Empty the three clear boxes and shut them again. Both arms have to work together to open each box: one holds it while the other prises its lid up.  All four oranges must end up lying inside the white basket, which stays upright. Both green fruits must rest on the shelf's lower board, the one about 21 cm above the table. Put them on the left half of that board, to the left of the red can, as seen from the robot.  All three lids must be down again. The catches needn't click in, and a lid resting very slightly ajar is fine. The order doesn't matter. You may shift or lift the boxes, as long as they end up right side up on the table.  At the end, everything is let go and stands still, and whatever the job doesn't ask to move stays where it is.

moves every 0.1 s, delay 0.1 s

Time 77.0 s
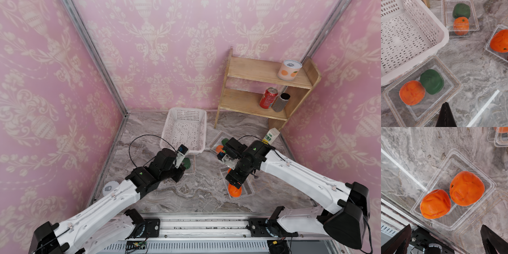C551 R554667309502600504564495577090 L490658324549568554576496435000

R498495495499468501500
R498496495499468501500
R499497494499468501500
R499499494499468500500
R499501494498468500500
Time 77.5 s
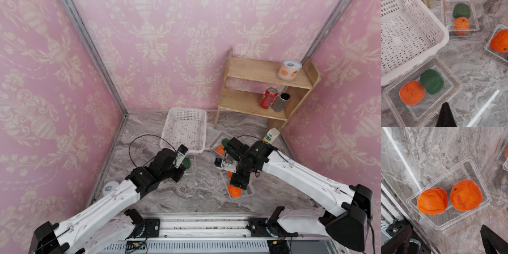C551 R553666309501600505534495594090 L490658324549568554576496435000

R500503494498468500500
R500504493498468500500
R499506494498469500500
R498506495498469501500
R497508496498469501500
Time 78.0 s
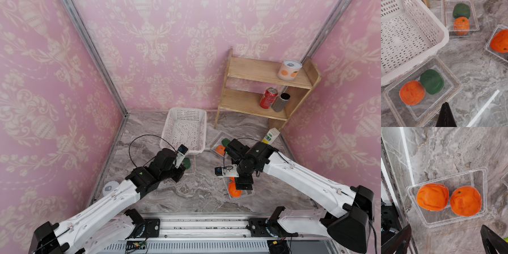C551 R554667307501600504503496600090 L490658324549568554576496435000

R498510497498469501500
R497511497498472501500
R497511498498475501500
R496509498498479501500
R497510498498482501500
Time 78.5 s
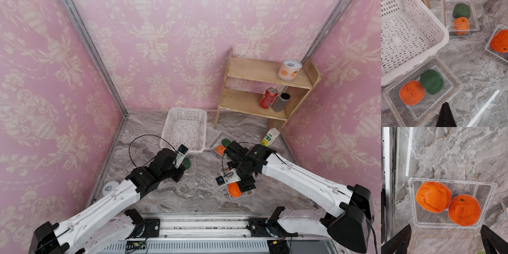C551 R554670307501600503472498596090 L490658324549568554576496435000

R497511498498484501500
R497510498497487501500
R497507498498491501500
R497505498498494501500
R498504497497496500500
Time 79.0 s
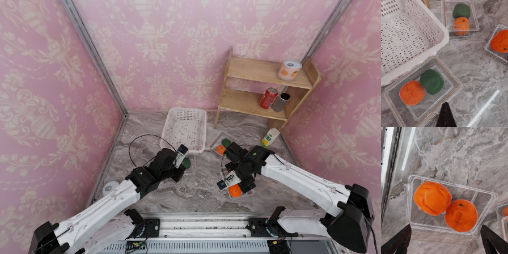C551 R554672307501600503458497591090 L490658324549568554576496435000

R499504497497497500500
R499504497497498500500
R499503497497498500500
R499502498
R500501498
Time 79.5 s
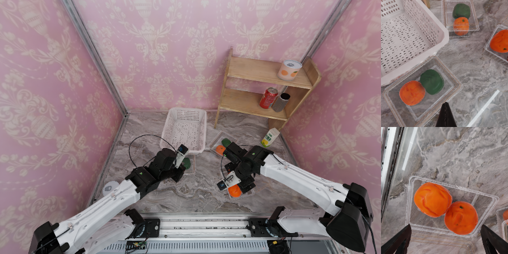C551 R554673306500600501456499590090 L490658324549568554576496435000

hold
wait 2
R501499499500505500500
R502498499500510500500
R502497498500517499500
R502496497500522499500
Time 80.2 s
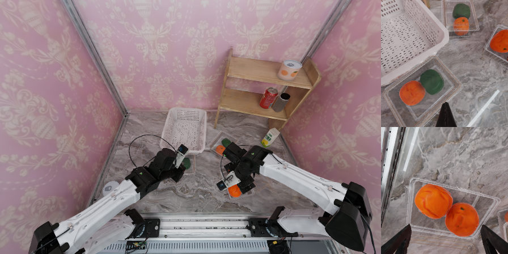C551 R553673306500600500459500591090 L490658324549568554576496435000

R503495497500525499494
R503494499501527499494
R503493499502528499500
R502492499502529499500
R502492499503529499500
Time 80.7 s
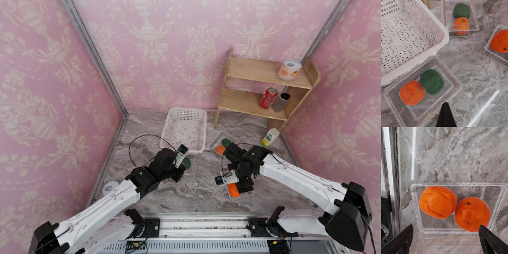C551 R554673304502600498489503599085 L490658324549568554576496435000

R502491500504530499500
R502490501504530499500
R503490502505530499500
R503490502505530499500
R502490503506530499500
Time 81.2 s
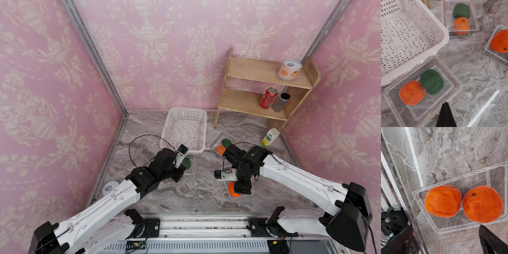C551 R555673303503600496522503598085 L490658324549568554576496435000

R502490503506530499500
R502491503506530499500
R502491503506530499500
R502491503506530499500
R502492503506530499500
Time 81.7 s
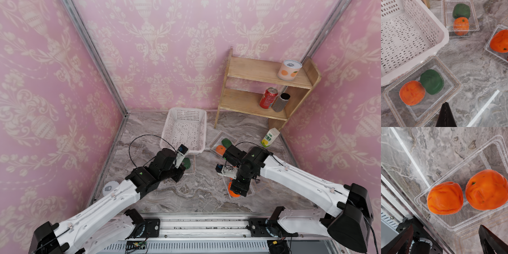C551 R555672302504600496553501585085 L490658324549568554576496435000

R502493504507529499500
R502493504507528499500
R503494504507528499500
R504496504506527499500
R504498503506527498500
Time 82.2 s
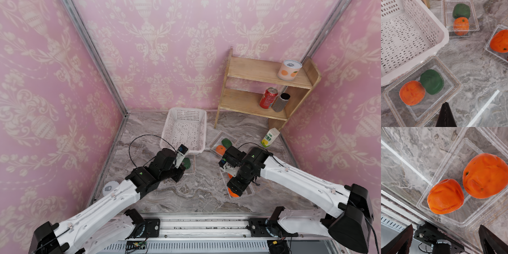C551 R555672301504600497577499564085 L490658324549568554576496435000

R505500503506526498500
R505502502505526498500
R505505503505525498500
R504505504506524498500
R503506505506522498500
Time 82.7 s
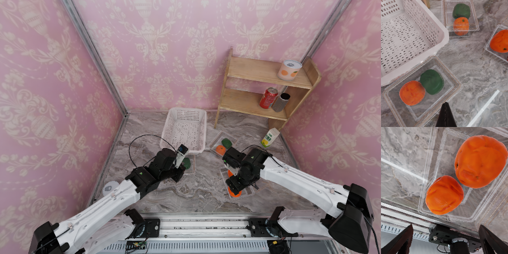C551 R557674300506600496590497543085 L490658324549568554576496435000

R502507507507520498500
R501507507506517498500
R501507508506515498500
R501505508506511498500
R501503508506507498500
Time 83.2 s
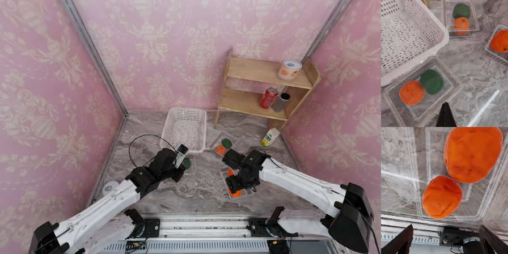C551 R557676300506600495597495524085 L490658324549568554576496435000

R501502508505505498500
R501501507505503498500
R501501507505502498500
R501500507505502498500
R501500506504501499500
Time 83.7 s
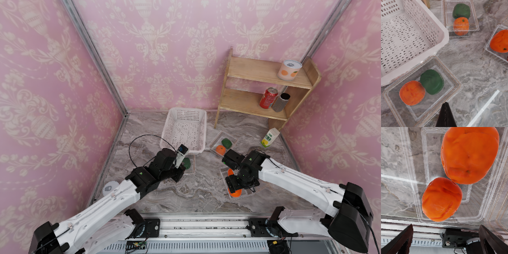C551 R557677301507600497598494519085 L490658324549568554576496435000

R501500504503501499500
R501500502
hold
hold
hold
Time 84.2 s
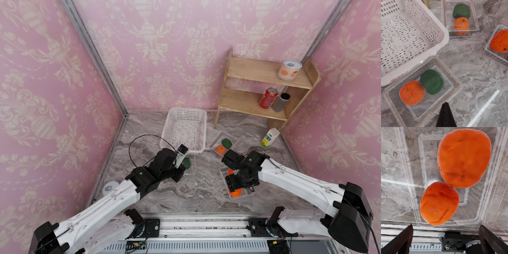C551 R557677302508600500598492518085 L490658324549568554576496435000

hold
R500508500
R500517501
R501520501
R501518503
R501514505
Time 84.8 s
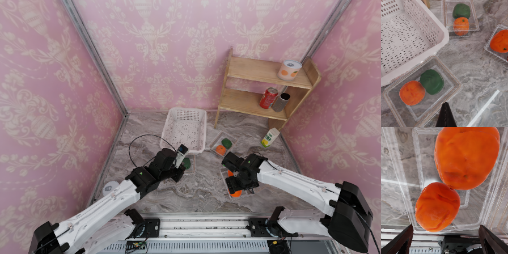C551 R558682301509600499598491518085 L490658324549568554576496435000

R502511506
R503509505
R504508505
R505509505
R505509505
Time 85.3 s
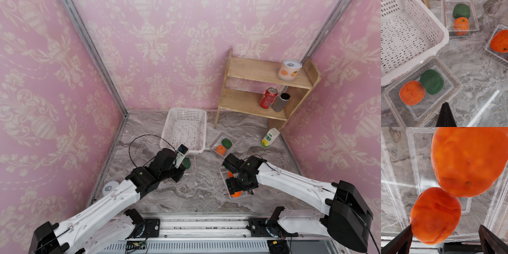C551 R559686302508600500598492518085 L490658324549568554576496435000

R504507504
R503508503
R502509503
R503510503
R502507503
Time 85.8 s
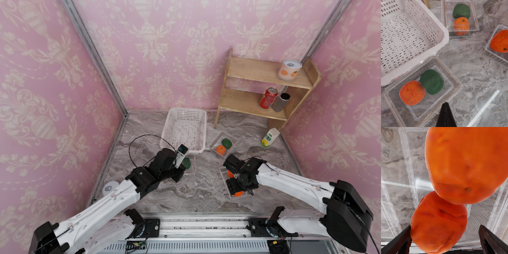C551 R560689302508600500598492518085 L490658324549568554576496435000

R502504503
R501502503
R502501503
R502501502
R502501502
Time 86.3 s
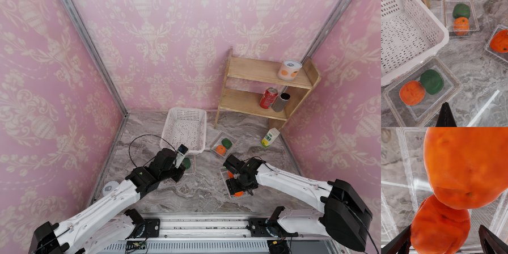C551 R561690302507600501598493518085 L490658324549568554576496435000

R501501501
hold
hold
hold
hold
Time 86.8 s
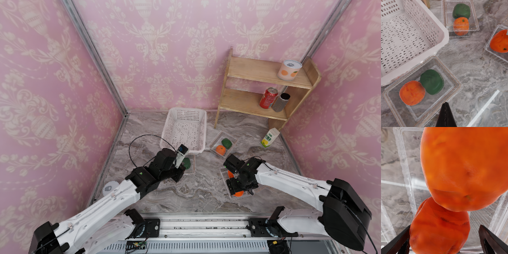C551 R561690302508600500598492519085 L490658324549568554576496435000

R500504501
R500508501
R500511500
R500509499
R500508500
R499507501
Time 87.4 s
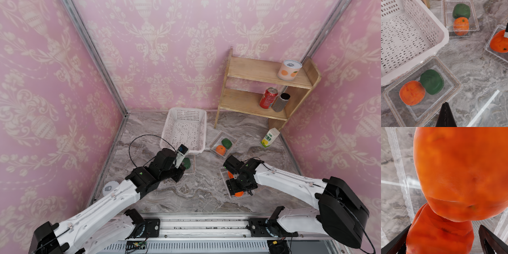C551 R561693303508600500598492519085 L490658324549568554576496435000

R500509500
R500510500
R500507500
R499504500
R499501500500500501494
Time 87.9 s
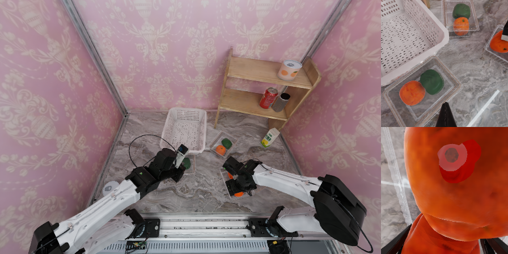C551 R561695303508600500598492519085 L490658324549568554576496435000

R500501499500500501494
R500501499499500500489
R500501499499500500489
R500500499499500500489
R500500499500500500489
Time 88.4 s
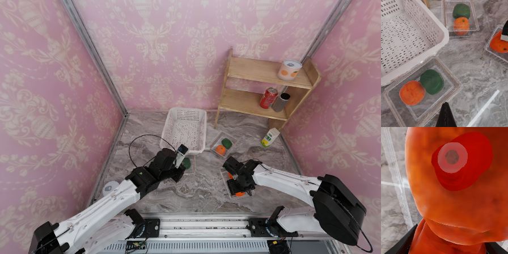C551 R561696303508600500598492519070 L490658324549568554576496435000

R500500499500500500489
R500500499500500500489
R500500499500500500489
R500500499500500500494
R500500499500500500494
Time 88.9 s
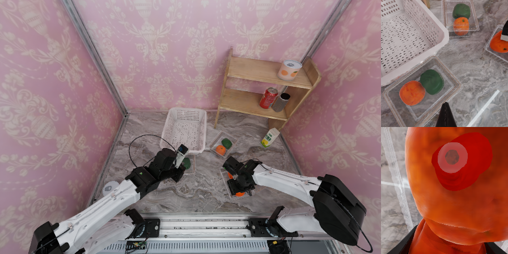C551 R561696303508600500598492519067 L490658324549568554576496435000

R500500499500500500494
R500500499500500500504
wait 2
R500489499
R500477499
R499466499
R497457502
R497456501
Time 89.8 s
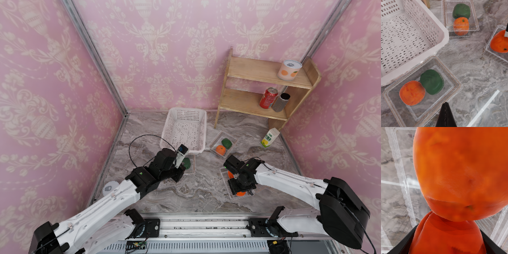C551 R561690303508600500598492519067 L490658324549568554576496435000

R500458498
R497460500501499501500
R494460504503498503500
R485458512506496506500
R478456519508494508500
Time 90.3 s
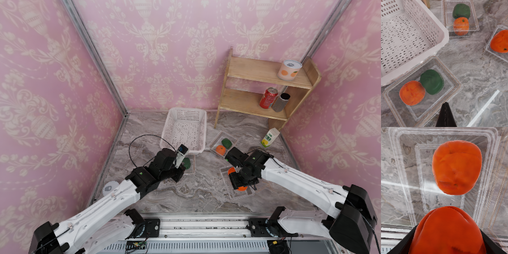C551 R558675306504600504598495519067 L490658324549568554576496435000

R472461525509493508500
R470468528509493508500
R468475529508493507500
R476483521506494505500
R472484525507494506500
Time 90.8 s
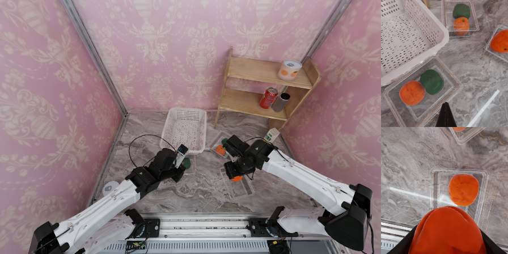C551 R549663316495599514597501525067 L490658324549568554576496435000

R469484529508493507500
R462482536510493508500
R468484529509494507500
R467485530509494508500
R466485532510494508500
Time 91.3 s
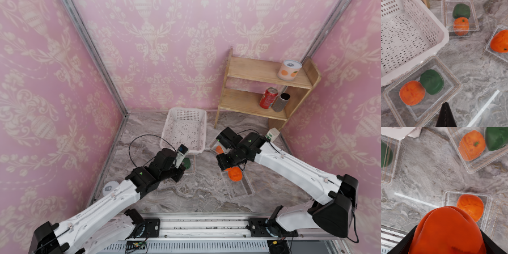C551 R541660325490597520595504530067 L490658324549568554576496435000

R461485537510493508500
R467487531509494508500
R466488532510494508500
R464488533510494508500
R458487540511493509500
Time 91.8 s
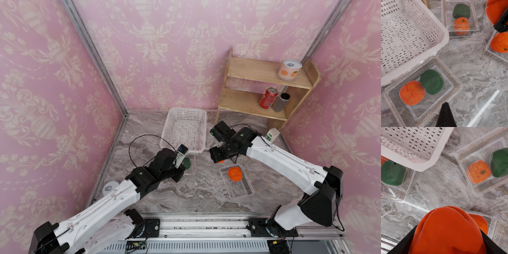C551 R532659334485595526594506535067 L490658324549568554576496435000

R465488533510494508500
R465489533510494508500
R464489534511494508500
R457489541512494509500
R464491533511495508500
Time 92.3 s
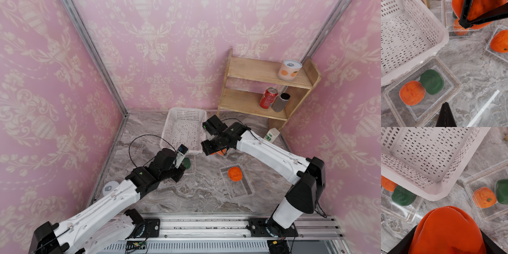C551 R521658347478592534591507541067 L490658324549568554576496435000

R464493533511494507500
R463493534511494507500
R457493541513493508500
R464494533511494508500
R464496532511494508500
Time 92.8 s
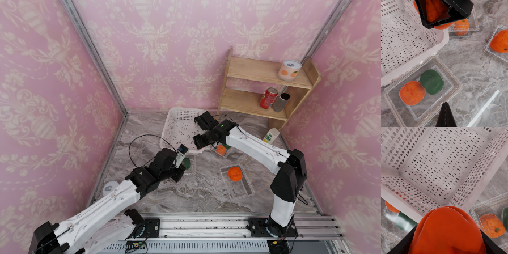C551 R512660357473588539589507546067 L490658324549568554576496435000

R463497534512493508500
R457498541513493508500
R464497533511494507500
R465501532511494507500
R466502532512494508500
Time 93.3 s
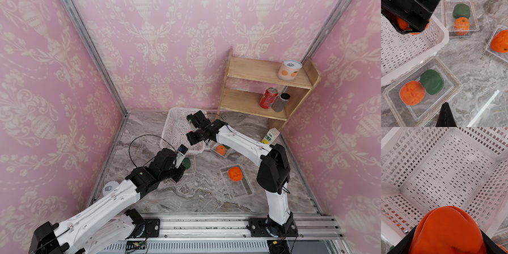C551 R503665367469584544586506551067 L490658324549568554576496435000

R461505537513493508500
R466503531511494508500
R468507530511494507500
R469509529511494507500
R467511532512493507500
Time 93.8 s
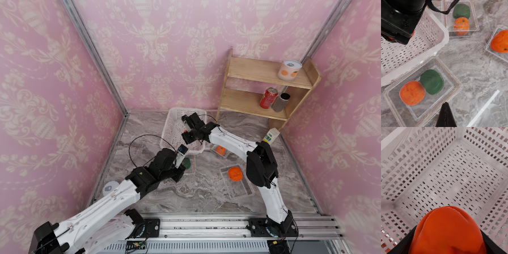C551 R495674375465580548583504556067 L490658324549568554576496435000

R471518529510494507500
R475522524508495506500
R480510517507497506500
R481507515507497506500
R482505515507498507500
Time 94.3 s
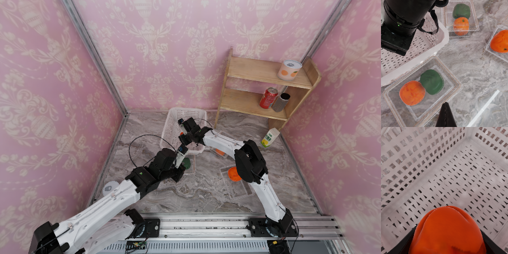C551 R490686381462578549580502559067 L490658324549568554576496435000

R483508515507498506500
R485509512505498505500
R487510510504498504500
R488507510504498504500
R487505510504498505500
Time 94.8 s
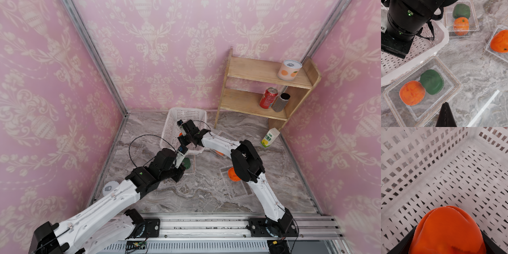C551 R488690383461577551580502560067 L490658324549568554576496435000

R487504509504498505500
R487504509504498505500
R488507508503498504500
R489510508503499503500
R490510506502499503500
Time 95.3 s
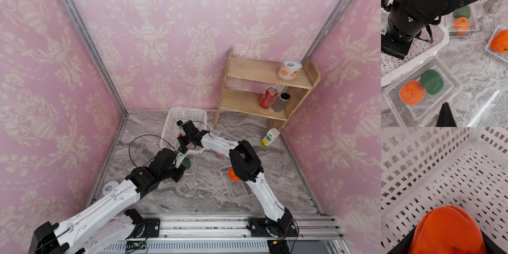C551 R486692385459574552580502560067 L490658324549568554576496435000

R492510504
R494510504
R494510503
R494510503
R494510502
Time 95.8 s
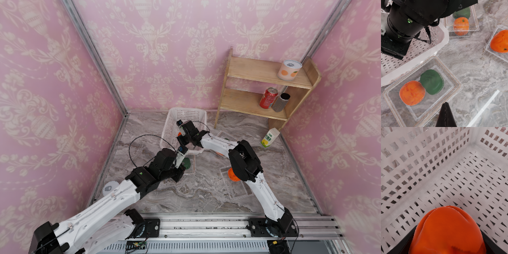C551 R485691385458573554580502560067 L490658324549568554576496435000

R496510501
R498510499
R500510498
R501510497497499498500
R502510496497499498500
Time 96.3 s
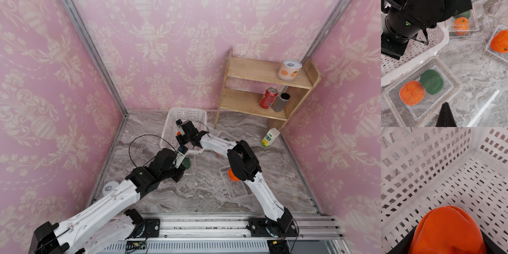C551 R483691387456571555580503560067 L490658324549568554576496435000

R503510495497499498500
R503510494497499498500
R503509494497499498500
R503509495497499498500
R503508495497499498500
R503508495498499498500
R502508495498499498518
R503508496497500498518
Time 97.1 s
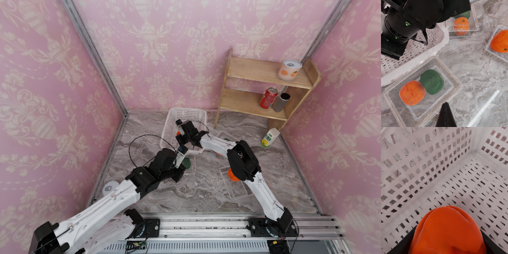C551 R483692387455571555579503561070 L490658324549568554576496435000

R503505498498500498512
R498486506504501502500
R498486507504501502500
R498487506504501501500
R499487506504501501500
R498488505503501501500
R500473503503501501500
R502459500503501501500
